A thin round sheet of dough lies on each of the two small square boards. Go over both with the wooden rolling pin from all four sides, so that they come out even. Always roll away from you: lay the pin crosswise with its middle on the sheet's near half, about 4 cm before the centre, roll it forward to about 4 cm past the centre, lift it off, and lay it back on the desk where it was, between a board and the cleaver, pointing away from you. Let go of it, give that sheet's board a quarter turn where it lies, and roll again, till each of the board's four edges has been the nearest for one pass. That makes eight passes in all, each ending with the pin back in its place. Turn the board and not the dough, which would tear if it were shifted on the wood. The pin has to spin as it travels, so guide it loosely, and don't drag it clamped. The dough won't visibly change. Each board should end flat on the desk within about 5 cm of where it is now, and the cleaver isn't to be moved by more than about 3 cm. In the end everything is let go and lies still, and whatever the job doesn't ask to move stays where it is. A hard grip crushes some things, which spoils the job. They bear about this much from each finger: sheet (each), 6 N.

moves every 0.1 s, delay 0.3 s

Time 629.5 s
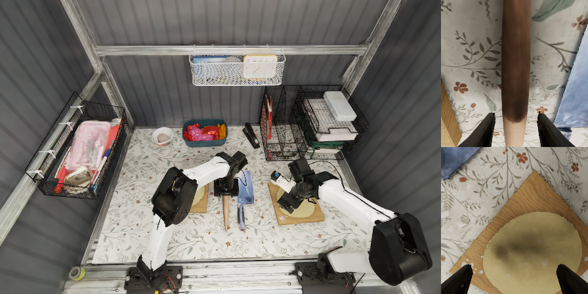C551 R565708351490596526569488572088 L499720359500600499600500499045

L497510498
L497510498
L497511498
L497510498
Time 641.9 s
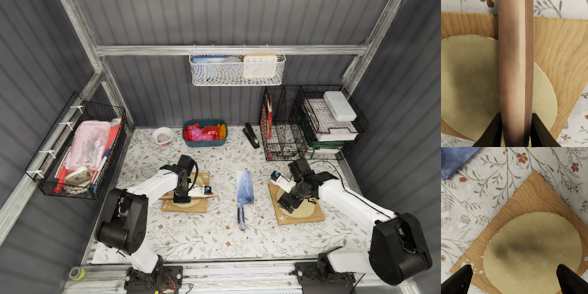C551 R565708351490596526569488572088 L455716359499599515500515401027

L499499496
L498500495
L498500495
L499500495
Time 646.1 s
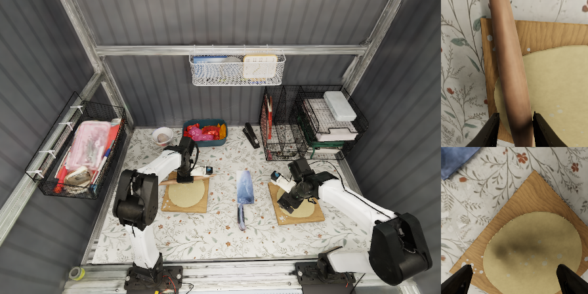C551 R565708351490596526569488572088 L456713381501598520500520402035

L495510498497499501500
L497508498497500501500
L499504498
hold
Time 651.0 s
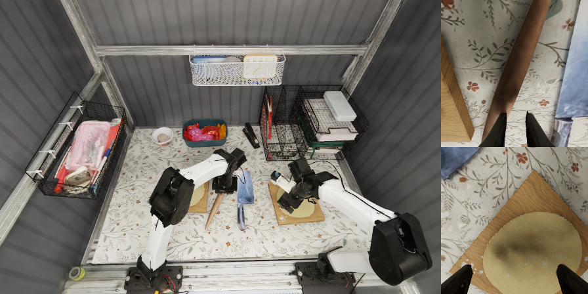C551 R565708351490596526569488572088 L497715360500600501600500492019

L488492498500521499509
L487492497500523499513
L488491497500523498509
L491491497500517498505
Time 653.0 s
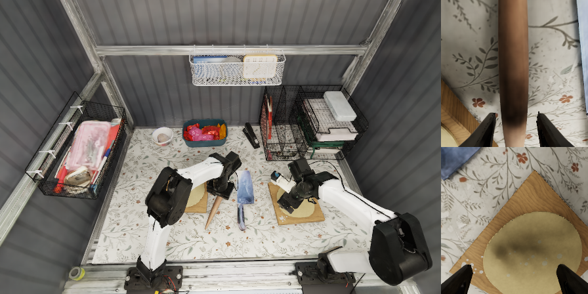C551 R565708351490596526569488572088 L493721360500600500591500459044

L497506498
L497505498
L499503499
L500502499
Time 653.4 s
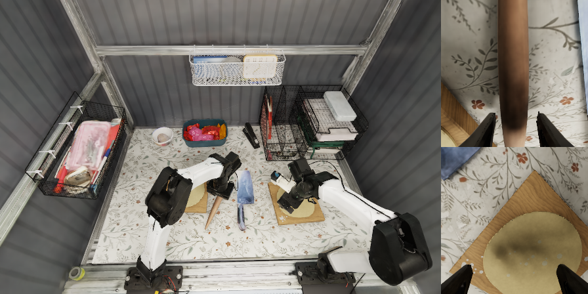C551 R565708351490596526569488572088 L493721360500600500591500459044

hold
hold
hold
L499502499
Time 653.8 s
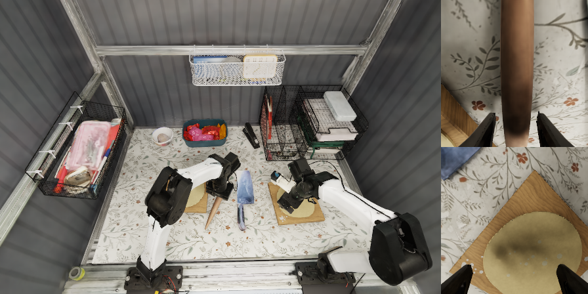C551 R565708351490596526569488572088 L492722359500600499591499459044

L499503499499500501500
L499503499499500501475
L500501500499500501475
L500499501500500500486
L500499501500500500493
L500499501500500500493
L500499501500500500493
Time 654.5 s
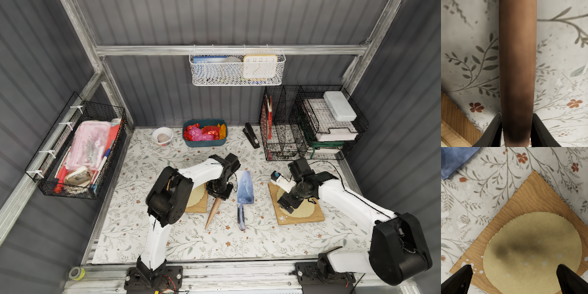C551 R565708351490596526569488572088 L492723359500600498591500459027

L500496501
L500495501
L501490502
L501485502
L503481502501497500490
L505479502501494499490
L510481502501486499490
L513484500501478499490
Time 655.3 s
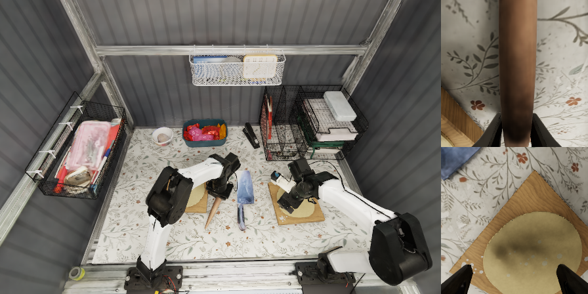C551 R565708351490596526569488572088 L492722359499600498591500459027

L515492499501474500490
L515501497501475500490
L513504496500478500490
L511504498501482500490
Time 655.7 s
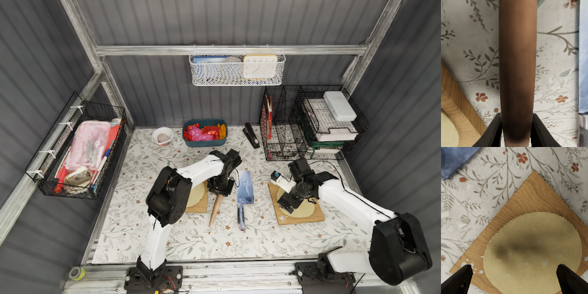C551 R565708351490596526569488572088 L493718360500600499595500470027

L509503501502485499490
L509503502502488499490
L509502502502491499490
L507503501502494499490
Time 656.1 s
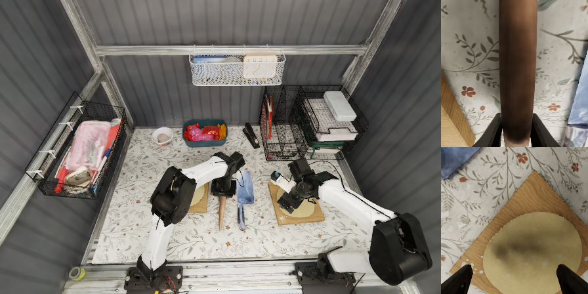C551 R565708351490596526569488572088 L496720358499600497599501488027

L507502501502496499490
L506500501502497499490
L505500500502498499490
L504499499
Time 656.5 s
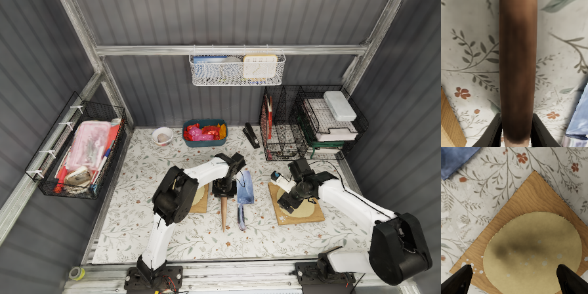C551 R565708351490596526569488572088 L497722358499600497600501495027

L504499499
L503499498
L503499497
L502499497
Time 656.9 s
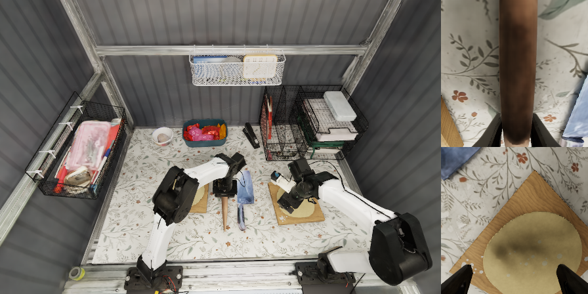C551 R565708351490596526569488572088 L498723359500600498600500496027

L501498499
L500497500
L500497500
L500497500
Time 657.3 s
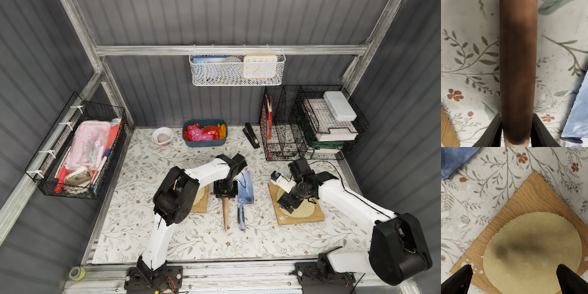C551 R565708351490596526569488572088 L498723358500600498600500497027

L500498500
L500498500
L500498500
L500498500
L500498500
L500498500
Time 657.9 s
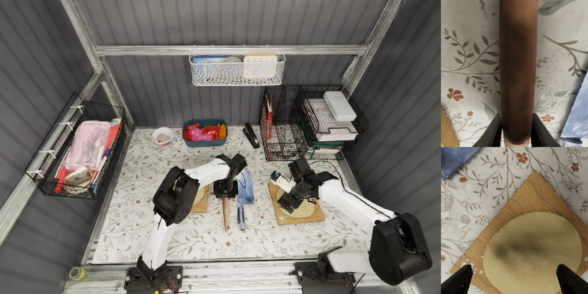C551 R565708351490596526569488572088 L498723358500600498600500498027

L499498500
L499498501
L500498501
L500498501
L500498502
L500498502
L500498502
L500498502
L500498502500500500518
L500498502500500500518
L501498502500500500514
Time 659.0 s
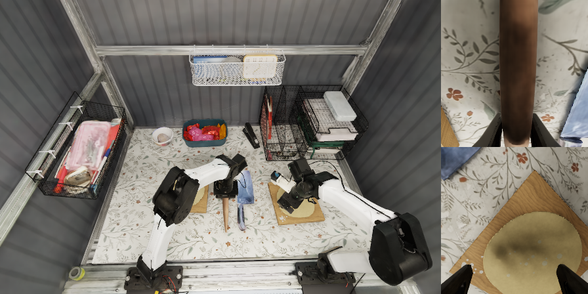C551 R565708351490596526569488572088 L498723358500600499600500497027

L501498502
L501498501
hold
L500495500
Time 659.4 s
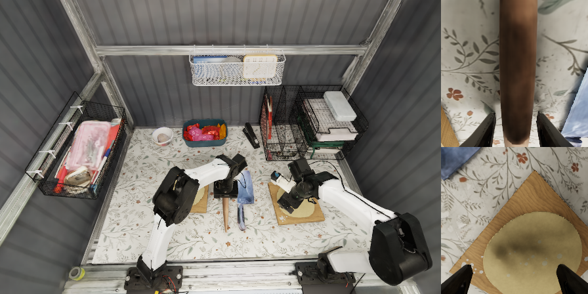C551 R565708351490596526569488572088 L499723358500600499600500497044

R500499500 L500490500
R498499501 L499477500500499500500
R497498501 L498467499
R484497506499499503500 L489460497501495498500
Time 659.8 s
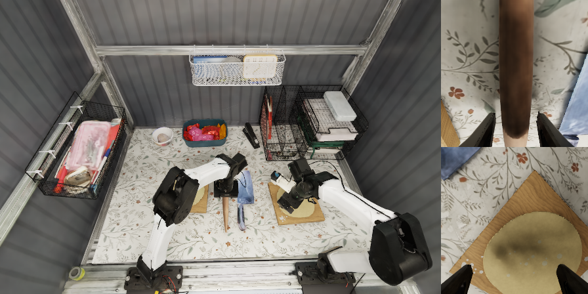C551 R565708351490596526569488572088 L499722359500600499600500497044

R471497512498499506500 L480458495502490497500
R474497512499499506500 L480472493500491498500
R469496514499500508500 L476488492499488499500
R464496516499500509500 L474502491497487499500
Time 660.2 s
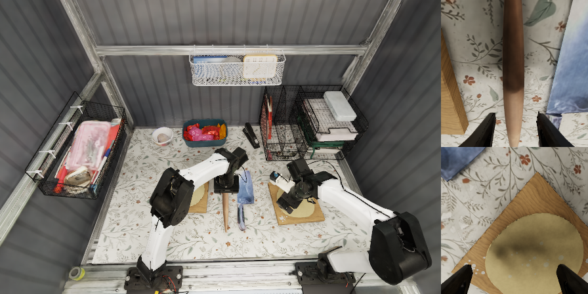C551 R563708351489596525568489573088 L499711359502600502600498498044

R455495521499499511500 L471507490497485498500
R452496522499499512500 L472504495500483496509
R452496521499499512500 L475502497502482494509
R452495521499499512500 L478503498503483493505
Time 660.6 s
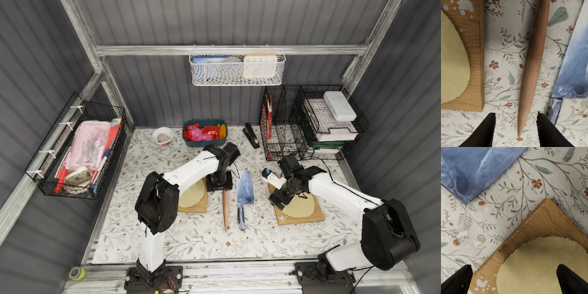C551 R554708355484596522566494575088 L491704357503600503600496509044

R451495522498499513500 L478505498502483493510
R451495521498499513500 L478506498502483493510
R451496521498499513500 L478506499502483493506
R450496520498498512500 L478506498503483493511
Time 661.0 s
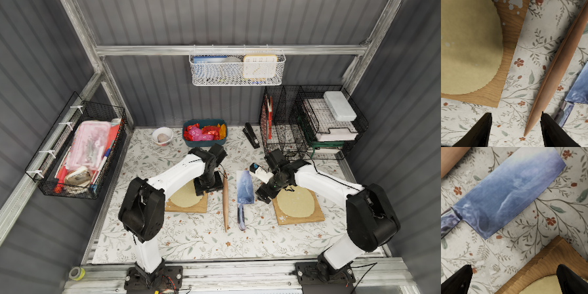C551 R540708360474595519564502576088 L482703355506600506597493525054

R450496520498498512500 L478506499503483493511
R450496520498498513500 L478506498503484493506
R450496519498498513500 L478506499503484493510
R450497518497498513500 L478507499502484493510
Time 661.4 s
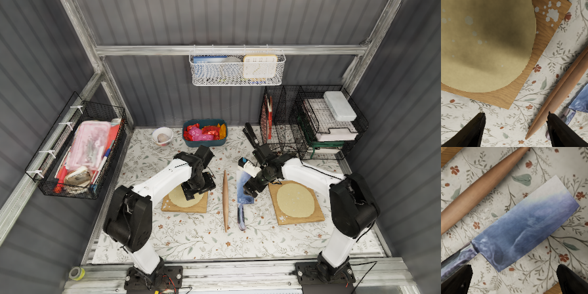C551 R527708367465592516562510578088 L473703354510599510591487540069

R450497519497498512500 L478507499502484493505
R450497518497497512500 L478507499502484493507
R451497518497497512500 L478506498502484493507
R451497517497497512500 L478506498503484493500
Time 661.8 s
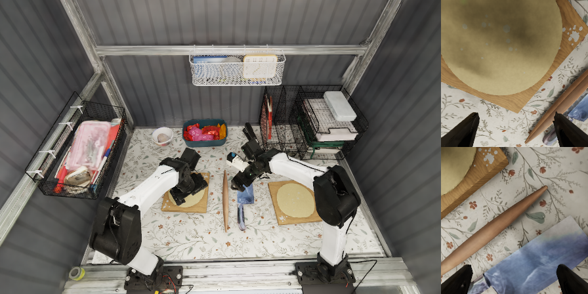C551 R513709372456589513559518579088 L465703353512598516582481554081

R451498516496497512500 L478508498503484493500
R451499516496497512500 L478510498503485493500
R452500515496497512500 L478512498502485492500
R456502513495497511500 L480514499502486493500
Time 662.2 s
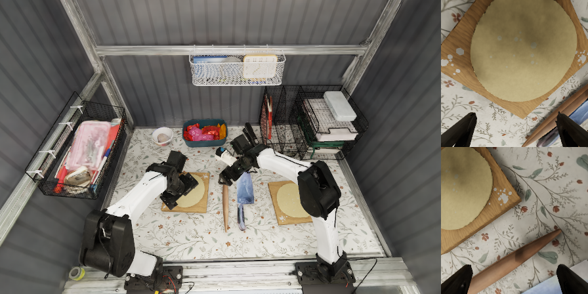C551 R498708379447584510555525580088 L456703351514597521571476566087

R462503510495498510500 L483515500502488493500
R468503507495498508500 L488515501503490494500
R474504504495498507500 L491513502503492494500
R477503504496498506500 L493511502502493495500
